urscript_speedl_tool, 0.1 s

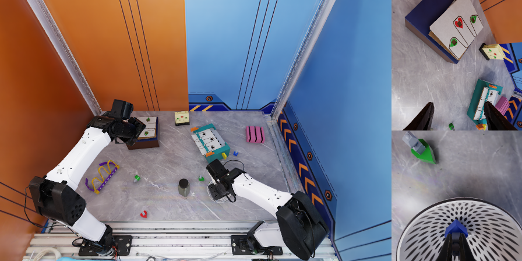R 104 835 344, -9 97 24, 92 -2 40, 9. L -257 644 539, 14 82 56, 57 -53 63, 61. Camera 879, 0 76 65, 100 0 0

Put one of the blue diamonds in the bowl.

speedl(in_tool([0.000, 0.000, 0.000, 0.00, 0.00, 0.00]), a=5) # right
rq_move(255) # right
speedl(in_tool([0.000, 0.000, 0.000, 0.00, 0.00, 0.00]), a=5) # left
rq_move(85) # left
